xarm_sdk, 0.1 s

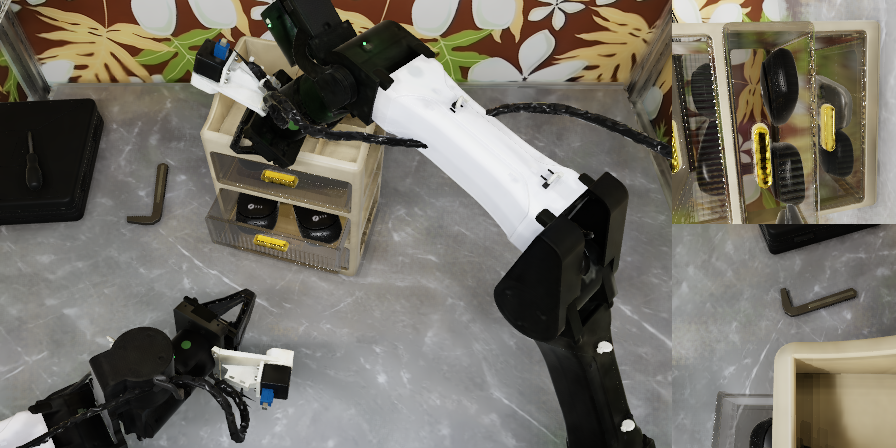R 364 118 250, 19 68 -71, 96 -28 -1, 9. L 213 115 136, 84 -51 -21, -19 11 -98, 0. Camera -125 4 779, 57 0 -82, 0 -100 0
right.set_servo_cartesian([364.0, 118.5, 250.4, -179.5, -45.0, 73.4])
right.set_gripper_position(81)
left.set_servo_cartesian([212.7, 115.0, 135.9, -102.4, -0.2, -121.1])
left.set_gripper_position(0)

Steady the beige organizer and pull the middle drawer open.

right.set_servo_cartesian([364.0, 116.4, 247.6, -179.2, -44.1, 72.7])
right.set_gripper_position(38)
left.set_servo_cartesian([236.7, 106.4, 137.7, -98.0, -0.1, -118.9])
left.set_gripper_position(143)
